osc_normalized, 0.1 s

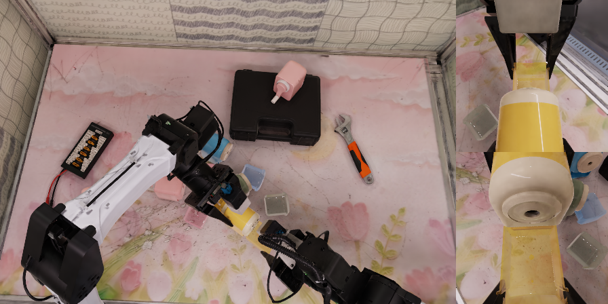R 165 -69 145, 42 56 -72, 80 -60 0, 46. L 225 13 178, -47 -67 -57, -81 58 -1, 47. Camera 77 22 911, 35 1 -94, 5 -100 0

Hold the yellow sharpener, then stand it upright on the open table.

[0.008, 0.010, 0.001, 0.000, 0.000, 0.000, 0.99, 0.000, 0.000, 0.000, 0.000, 0.000, 0.000, 0.99]
